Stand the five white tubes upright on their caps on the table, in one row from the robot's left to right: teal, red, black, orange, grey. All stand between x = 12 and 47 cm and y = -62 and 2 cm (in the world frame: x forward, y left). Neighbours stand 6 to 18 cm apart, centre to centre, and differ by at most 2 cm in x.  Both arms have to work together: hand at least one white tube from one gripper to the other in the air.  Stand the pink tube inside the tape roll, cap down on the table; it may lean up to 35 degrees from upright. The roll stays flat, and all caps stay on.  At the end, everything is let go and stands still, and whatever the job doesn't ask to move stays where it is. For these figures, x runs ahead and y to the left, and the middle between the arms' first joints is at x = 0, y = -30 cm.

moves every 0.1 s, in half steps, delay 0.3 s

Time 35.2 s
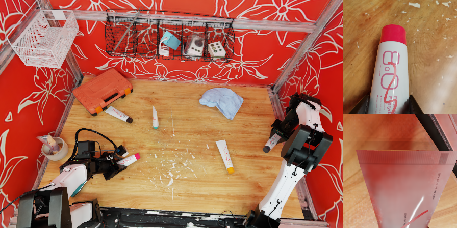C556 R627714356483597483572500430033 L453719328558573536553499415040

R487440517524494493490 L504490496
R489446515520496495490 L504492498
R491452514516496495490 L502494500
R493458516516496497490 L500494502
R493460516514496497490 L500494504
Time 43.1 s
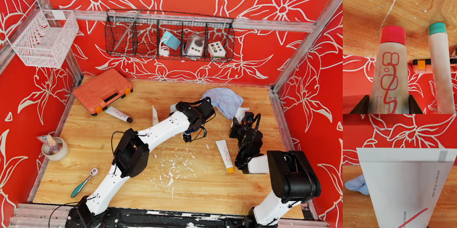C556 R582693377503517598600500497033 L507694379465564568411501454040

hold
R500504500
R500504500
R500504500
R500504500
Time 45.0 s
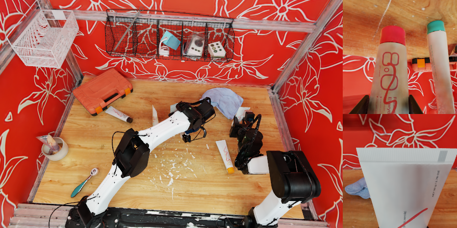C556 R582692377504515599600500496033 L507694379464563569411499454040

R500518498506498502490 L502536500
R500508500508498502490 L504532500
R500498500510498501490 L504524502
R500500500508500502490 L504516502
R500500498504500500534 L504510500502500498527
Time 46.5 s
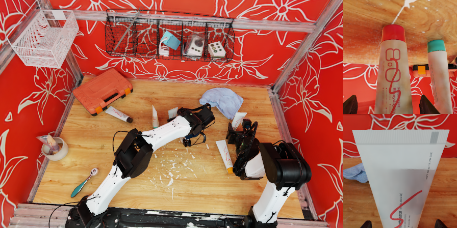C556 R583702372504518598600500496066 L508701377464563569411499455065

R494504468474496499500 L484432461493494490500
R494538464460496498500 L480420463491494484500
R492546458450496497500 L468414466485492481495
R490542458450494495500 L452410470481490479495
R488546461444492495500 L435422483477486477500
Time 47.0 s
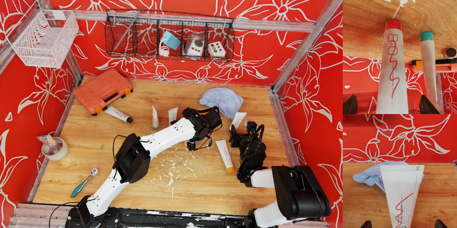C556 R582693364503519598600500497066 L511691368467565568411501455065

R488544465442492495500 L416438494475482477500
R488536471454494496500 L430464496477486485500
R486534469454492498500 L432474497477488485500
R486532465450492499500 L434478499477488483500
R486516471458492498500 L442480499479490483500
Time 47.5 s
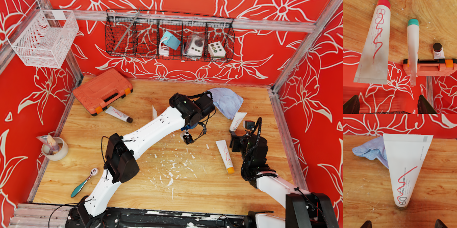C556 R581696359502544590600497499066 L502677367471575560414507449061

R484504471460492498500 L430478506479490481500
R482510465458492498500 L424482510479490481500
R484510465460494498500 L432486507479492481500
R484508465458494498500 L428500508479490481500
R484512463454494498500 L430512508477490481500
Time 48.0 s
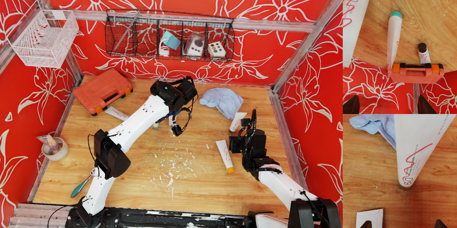C556 R579700356500565576600496503066 L489674370472583548421509440061

R486514465454496498500 L438516505477492483500
R486514461454496498500 L438522509477492481500
R486516457452496498500 L440532509477492479500
R486512459454496498500 L446536509477492479500
R486510459454498500500 L451542513481492479500
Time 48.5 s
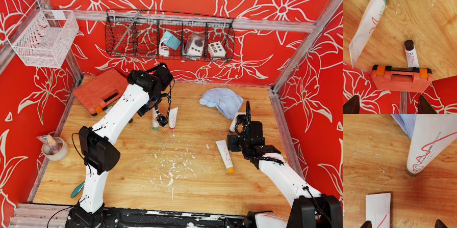C556 R576700353499580560600495508066 L473674374475590537428509431061

R484508455452498500500 L457546518481492477500
R484508457454498500500 L463554516481494479500
R484508455454498500500 L463560522481492479500
R486508453452500500500 L465580524477492479500
R486506455456500500500 L473584521475494481500
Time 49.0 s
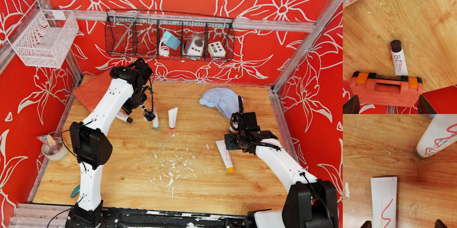C556 R573702350499592540599496512066 L460681378481595524436507424061

R486504455454500500500 L475586521475492481500
R488502455456500500500 L481576519479492481500
R490500456458502500500 L485562521483494481500
R494498460468502500500 L495540514489496483500
R494498458470502500500 L499534514489496485500
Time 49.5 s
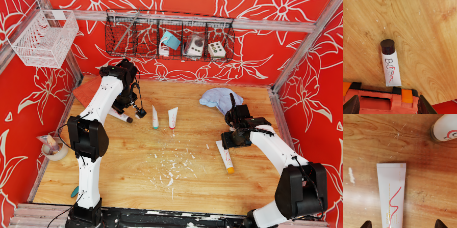C556 R570704347500598518599497515066 L450692382488598513442503418061

R494496462472502499500 L503534510489496487500
R494496468472502501500 L501538510487496487500
R496496470474502501500 L498542502485496489500
R496496468476502501500 L498536500485496489500
R498494468480502501500 L500528496488498491500
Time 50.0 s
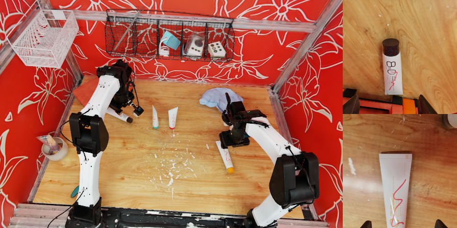C556 R569705346501600505599498515066 L448698387493599509446504416061

R498494470480502501500 L502526498488498491500
R497492472480502501500 L502528496486496491500
R497492474478502501500 L502532500486496491500
R497492474480502501500 L502532494484496491500
R499494472482502501500 L503526488486496491500
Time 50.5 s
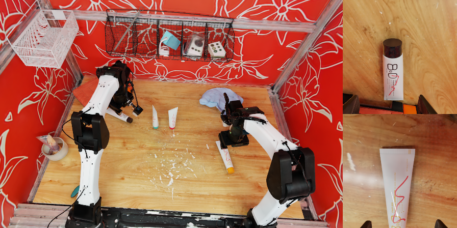C556 R569705345501600498599499516066 L447701389495600507447503415061

R499492472484502501500 L503520484488498493500
R499492472486502501500 L503516484488498493500
R499492474488502501500 L503518484488498493500
R499494478488502501500 L503516484488498493500
R499496482492502500500 L503516488490498495500
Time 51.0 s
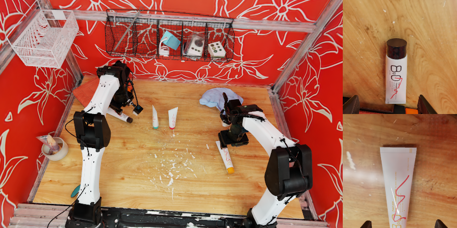C556 R569705344501600494599500516066 L447703390496600505448502415061

R499496488494502500500 L502512494494498496500
R500500492 L502506498
hold
hold
hold
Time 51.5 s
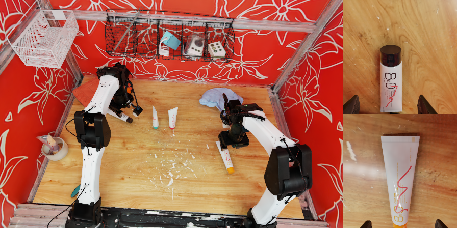C556 R569704342501599489599501515066 L447705388499600500449499414061

hold
R498518502496500500500 L497504518510498505500
R498534502492500500500 L494512534518498509500
R494556508488500499500 L490518549527498515500
R493570514488500499500 L489516559533498518500
R495566510490500499500 L496520534527500517500
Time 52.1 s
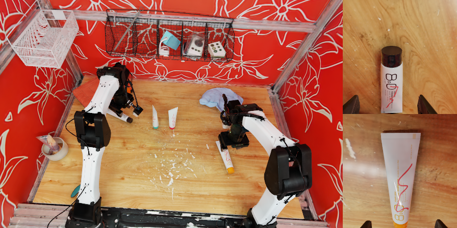C556 R568705341501599487599501514066 L447706389499600501449500414061

R496556506494500498500 L504526508519504517500
R500540504 L509524489513504513500
R500534500 L512518493511504509500
R502532494 L506504508514502505500
R502532492 L503494514516502505500
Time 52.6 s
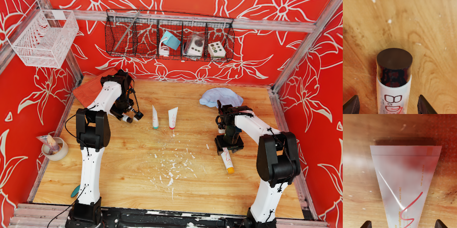C556 R568717342502598478599501514066 L445718390491600504450499414061

R502530492496500500500 L501498512512502505500
R504528492 L501504510510502505500
R504526492 L498508508508500506500
R503522490 L498514506508502506500
R503522488496500498500 L498516504506500506500
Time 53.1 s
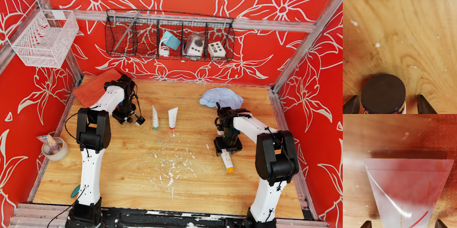C556 R567721342502598478599501514066 L446722388490599505449499414061

R503524488 L498520502504502506500
R503522488496500498475 L498520502504502506500
R503522488496498500475 L498522500502502506500
R503522486496498500460 L498522500502502506500
R503522486494498500466 L498522500502500506500
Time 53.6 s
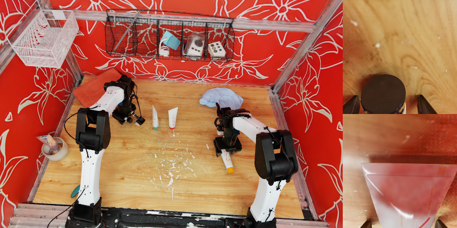C556 R568722342502598478599501514060 L446722388490599506449500414061

R503520486494500500468 L498522500502502506474
R503520488496500500469 L496522500502502506474
R503508488496500500469 L496522498500500506460
R503496488 L498522494498502506472
R503466488 L500520494500502506473
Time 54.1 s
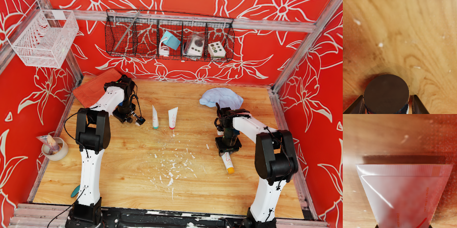C556 R568722342503598478599500514040 L446722388490599507449501414042

R503438488 L498520496500500504473
R500418498512498503490 L497506488500500504473
R499406512532498506490 L499494482
R495406522548498508490 L501492472
R493416528554498507490 L500490464
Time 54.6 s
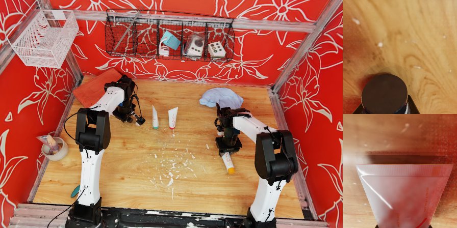C556 R568720341503597476599501514040 L446722389489599508448501414035

R490436543556498507490 L502482460
R489450555558500507490 L502472466
R489452565560502507490 L502456470
R488448573565502509490 L504438466
R486444581569502508490 L510420455502508508490
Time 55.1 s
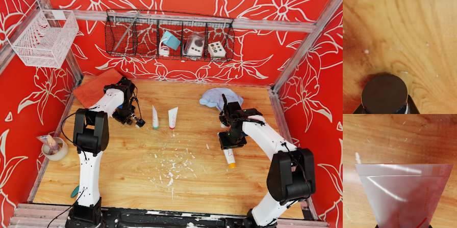C556 R566706344498600502599502515040 L446722385489599508449501414035

R486440585571502508490 L518406451511514511490
R486436587573502508490 L525402443517524517490
R487430589575504508490 L527406437519528521490
R490436575560504507490 L516428459517522519490
R490430575560504507490 L518436465521524521490
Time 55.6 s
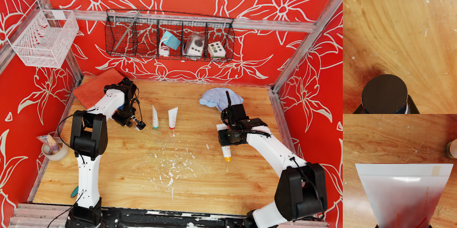C556 R563702352492595531599503516040 L448715378486599507446498416035

R490424577563504509490 L524440463521528525490
R493428564556504507490 L516446463519526523490
R493420564560504507490 L530436466525528523490
R491412567565502509490 L534436464527530525490
R493416560560502507490 L526444469525526523490
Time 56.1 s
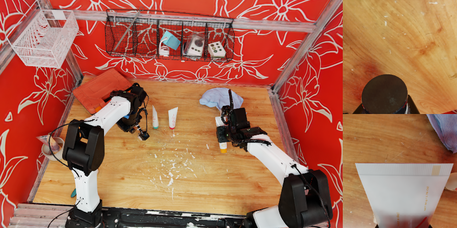C556 R561699361489583554599502517040 L455707366477596515433495426035

R493410562563502509490 L534442466525526523490
R493402562567504509490 L536442464527528525490
R495404556563504509490 L526448467525522523490
R495400554567502509490 L532448460527524525490
R495392554571502508490 L534446458527524527490
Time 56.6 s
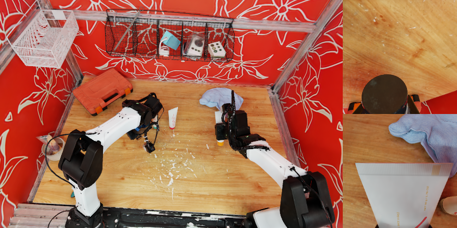C556 R559696367486570570599502517040 L464701357470591528421492440035

R496398546564504507490 L522452463525520523490
R496398542569504508490 L526450459527524525490
R498400540573504508490 L528448455529526527490
R502414534560504507490 L514452469527520523490
R502420530560504507490 L520452467527522523490
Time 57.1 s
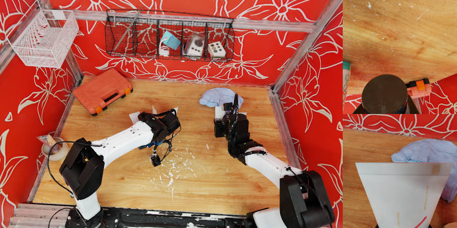C556 R558690373484550585598502518040 L475697348466584543411486456035

R501416526565504509490 L520452465529524525490
R503422520556504507490 L509454476527518519490
R505448514546502506490 L511460475525520519490
R505454514540502504490 L505462482525516517490
R505466510534502504490 L503460486525514517490
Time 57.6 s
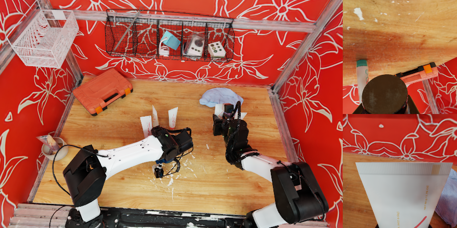C556 R557688376482529594598501518040 L483694339464574557407478470035

R506472508526504503490 L501464488521512513490
R508466508524504503490 L496468496517508511490
R506462508522504503490 L490472501514506509490
R506466506520502501490 L490474503514504509490
R508470506516502501490 L490474503514504507490
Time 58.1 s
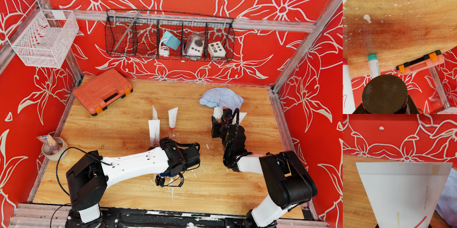C556 R557693377482523596598501518040 L487691334466567566406474478035

R508472506516502501490 L492474500512504507490
R508472506516504501490 L492476500512506507490
R506474506514502501490 L492476500512506507490
R506468506516502501490 L492478502512504507490
R508462506518504501490 L492476502512504505490
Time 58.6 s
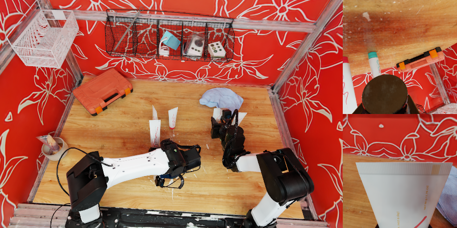C556 R557695378482524596598501518039 L487691334466565568406472479035

R508460506518502501490 L492476504512504505490
R508458506518504501490 L492476504512504505490
R508458506518504501490 L492478504510502503490
R508458506518502501490 L492480502506502502490
R506460506518502503490 L494484500
